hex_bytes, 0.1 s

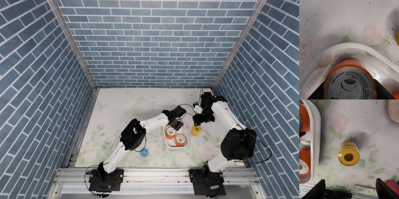R 355 762 411, 1 100 -1, 95 0 33, 77. L 205 851 456, 36 88 31, 65 0 -76, 70. Camera 901, 1 78 63, 100 -1 0

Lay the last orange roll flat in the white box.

8008008008008008002CB80E7FB80580180E7FB0DF
